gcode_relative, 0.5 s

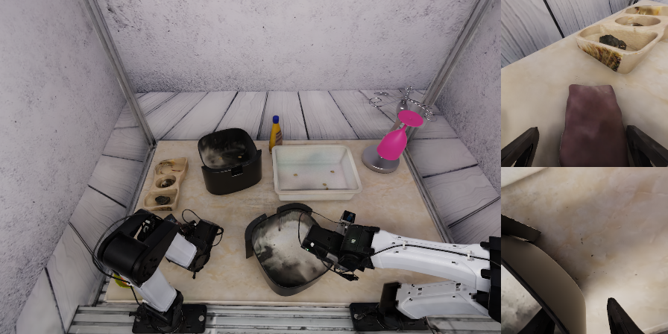R 162 -171 102, 47 -12 -87, -38 -92 -8, 46. L 260 338 25, 61 63 -47, 71 -70 -1, 84. Camera -176 53 880, 65 2 -76, 0 -100 -3

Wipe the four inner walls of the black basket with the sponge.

T1 G91 G1 X-7.6 Y-6.4 Z25.6 A-1.6 B1.0 C-0.3 S46.7
T2 G91 G1 X-7.4 Y3.0 Z18.3 A1.7 B3.7 C-0.1 S85.2
